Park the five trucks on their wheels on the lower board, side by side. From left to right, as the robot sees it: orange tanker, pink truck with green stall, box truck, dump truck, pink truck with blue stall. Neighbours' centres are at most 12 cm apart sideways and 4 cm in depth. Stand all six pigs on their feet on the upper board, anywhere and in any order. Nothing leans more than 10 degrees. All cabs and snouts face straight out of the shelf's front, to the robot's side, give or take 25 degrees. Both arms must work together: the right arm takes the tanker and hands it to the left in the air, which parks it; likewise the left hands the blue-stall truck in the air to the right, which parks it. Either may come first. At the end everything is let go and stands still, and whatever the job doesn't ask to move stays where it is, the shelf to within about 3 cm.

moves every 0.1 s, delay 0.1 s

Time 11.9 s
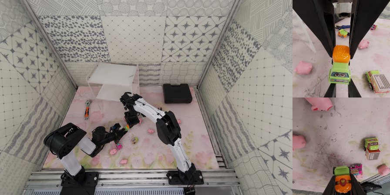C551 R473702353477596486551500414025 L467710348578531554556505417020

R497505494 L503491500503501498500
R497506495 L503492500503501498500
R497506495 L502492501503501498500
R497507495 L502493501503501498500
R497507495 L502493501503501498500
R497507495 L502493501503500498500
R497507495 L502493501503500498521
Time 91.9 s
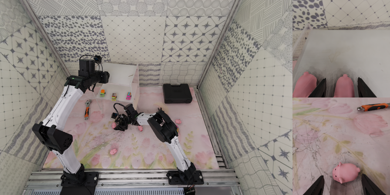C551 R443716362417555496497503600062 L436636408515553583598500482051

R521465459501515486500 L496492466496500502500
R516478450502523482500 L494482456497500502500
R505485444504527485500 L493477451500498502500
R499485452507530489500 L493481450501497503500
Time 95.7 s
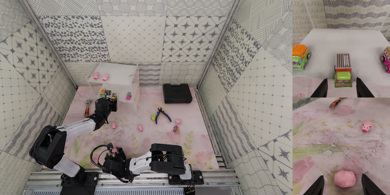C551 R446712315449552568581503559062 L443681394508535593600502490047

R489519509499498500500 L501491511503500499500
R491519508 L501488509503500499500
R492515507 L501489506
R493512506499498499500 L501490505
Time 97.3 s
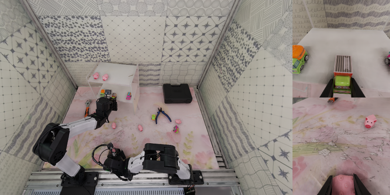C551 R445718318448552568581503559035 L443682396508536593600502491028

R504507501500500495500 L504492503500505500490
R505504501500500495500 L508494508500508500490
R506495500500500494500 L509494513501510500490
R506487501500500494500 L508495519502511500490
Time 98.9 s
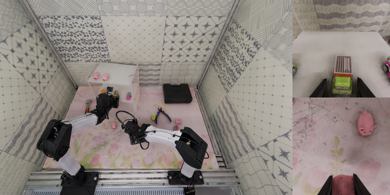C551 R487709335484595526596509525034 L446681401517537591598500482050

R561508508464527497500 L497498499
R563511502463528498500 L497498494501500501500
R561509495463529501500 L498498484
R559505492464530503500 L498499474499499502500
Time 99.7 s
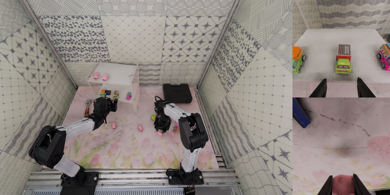C551 R525714347487597480591504459034 L444680392515536592598502483050

R505495485486508505500 L524536447483489495500
R500494487489505504500 L534546453479485495500
R498495489491503503500 L541543459482481497500
R498496490492503503500 L542538465485478499500
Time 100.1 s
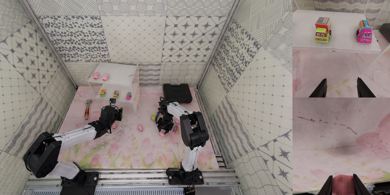C551 R528714346483595474588502453034 L457687376514547587599495486050

R499496490492503503500 L543531467493476502500
R499496490493503503500 L542527468498475504500
R499497491494502502500 L539532467503476506500
R499497493496501501500 L534535467506478507500
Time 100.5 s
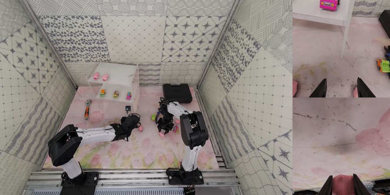C551 R528713345482594470587502451034 L479697366503555584600495500050

R499498496 L521535469509481508500
L511532472510483508500
L499521479510487507500
L494513485509490506500
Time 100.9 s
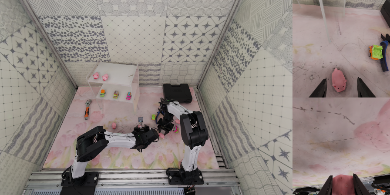C551 R528713343480593467587501450034 L494710356490550586599499512050

L488503492507492505500
L488498496505494505500
L489497497504496505500
L489498497503497506500
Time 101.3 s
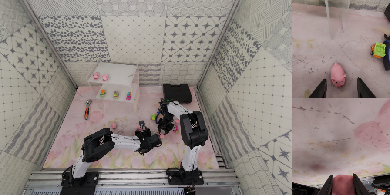C551 R528713343480592467587501450034 L494712355485546587598498518050

L489499497502498506500
L489500497502498506500
L491500497501498506500
L493501498501499505500
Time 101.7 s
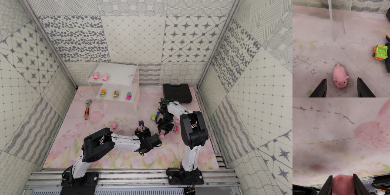C551 R528713343480592467587501450034 L493712355482545588598499520050

L496501498500500503500
L499501499
hold
hold
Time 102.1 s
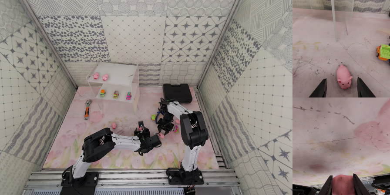C551 R528713343480592467587501450034 L491712354480543588598502521050

R501507503501499500500 L499509506498501499500
R502514504501498501500 L499517514497502497500
R504521505 L500528519497503495500
R507526504501497501500 L503536524497504494500
R508526502500497500500 L502535520497504496500
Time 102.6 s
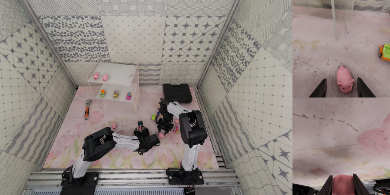C551 R528716345480593468587502450034 L490716357481544588598501520050

R508524501500497500500 L503529514497503498500
R507518501 L503517507497503500500
R507514498499498499500 L502510503497502500500
R505509496 L503506502497502499500
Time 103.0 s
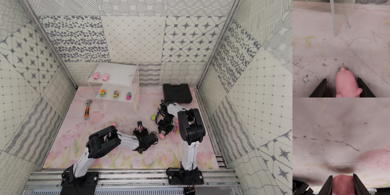C551 R529722346480593468587502451034 L489723360482545588598502519050

R505506494 L503505501498502499500
R504504495 L505503501
R503503495 L506501500
R503502496498499500507 L506501500499502499486
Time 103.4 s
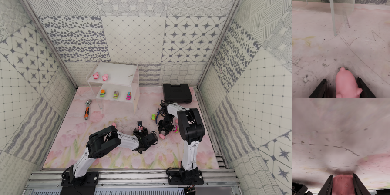C551 R530723346480593468587502451034 L489723360482545588598502519050

R502501496499499500507 L506500500499502499486
R502501497499499500526 L506499501499502499475
R502500497499499500523 L506499502499501498483
R501500497499500500512 L506499501499501498491
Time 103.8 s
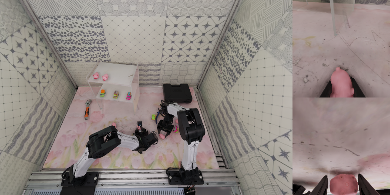C551 R530723346481593468587501451056 L489723360482545588598503519026

R501500497 L506499501
R501496497 L506495501
R502491497 L506491501
R502480496498499500500 L506480502499501498506
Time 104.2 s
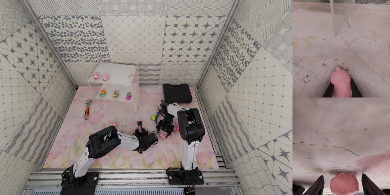C551 R530723346481593468587501451063 L489723360481545587598504519024

R502470496 L507470502
R502458493497500500500 L505455503498502499500
R503449489497500500500 L503441503497503499500
R509447491496513499500 L495425509491508499500
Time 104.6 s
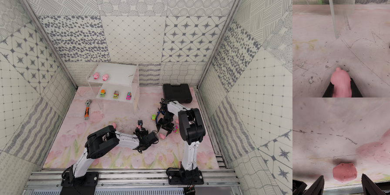C551 R529716347481592466587500451063 L489719360480545587598507519023

R515450494494525497500 L488418513485513501500
R523466503496540497500 L483413520486516497500
R527480511498548498500 L483412526489517492500
R529489517502552500500 L484416523493519490500
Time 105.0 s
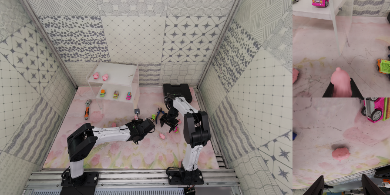C551 R535704349476592471573497431063 L484693365487553584599505512023

R529494521506553501500 L487417521496521489500
R529501522507552502500 L486416517501523489500
R529506523508552503500 L485411515505524489500
R527514519505548503500 L482409512510525490500
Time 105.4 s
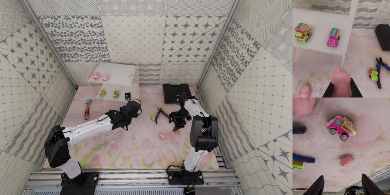C551 R546704355466594489527499404063 L475670373503556583600496499023

R525519515503544503500 L481406511514526492500
R518516513502535503500 L480409509518527495500
R513512512503527502500 L481411508521528498500
R506504510504518502500 L486429510521527502500
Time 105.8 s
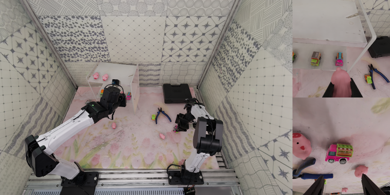C551 R555711357464593503486498401063 L465647378520548585598491482023

R503500507504511502500 L492444513521525505500
R501497504504506501500 L502461511518521505500
R500496503503503501500 L508470507515517503500
R499496501503502501500 L511472503513513500500
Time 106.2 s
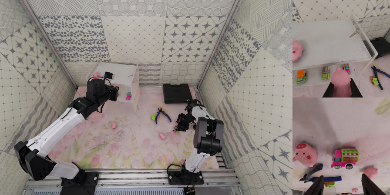C551 R556713359464593508475498403063 L458639383530541586594501466023

R499496500503501501500 L510474502511510498500
R499495500 L508476502509508497500
R499496499 L506478502508506496500
R500497500 L505478502508505496500
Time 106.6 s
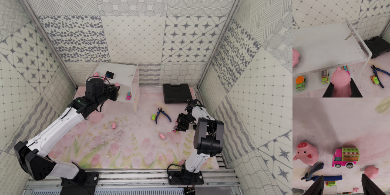C551 R556712359464593510474500404063 L459637383534540585592504461023

L505478502508505496500
L505480502507504496500
L503483501506503497500
L502487500504502498500
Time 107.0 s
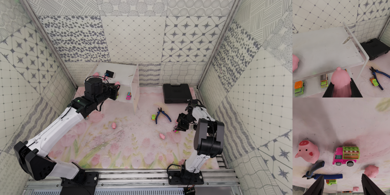C551 R556712359464592511473501404063 L460635384538536585591504458023

L500490499503501498500
L499493499
L499495499
L498496498
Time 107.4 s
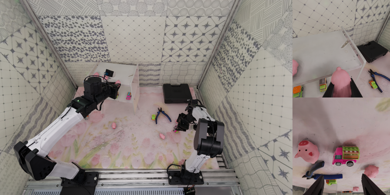C551 R556712359464592511473501404063 L461633384540533586590504456023

L498497498
L498497498
L498498498
hold
